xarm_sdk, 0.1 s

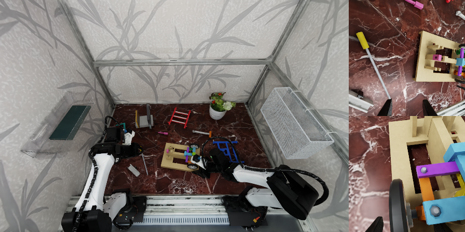R 182 -65 43, 22 74 -63, 96 -30 -2, 56. L 228 248 171, 38 -43 -82, -1 -89 46, 33. Camera -119 46 888, 64 1 -77, 0 -100 -1
right.set_servo_cartesian([182.3, -65.1, 43.5, -178.1, -50.7, 71.3])
right.set_gripper_position(512)
left.set_servo_cartesian([227.7, 247.7, 170.5, 150.7, -19.8, 10.3])
left.set_gripper_position(304)

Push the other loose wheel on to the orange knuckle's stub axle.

right.set_servo_cartesian([189.6, -62.1, 49.7, -180.1, -51.8, 72.3])
right.set_gripper_position(500)
left.set_servo_cartesian([227.7, 247.6, 170.5, 150.7, -19.7, 10.2])
left.set_gripper_position(312)
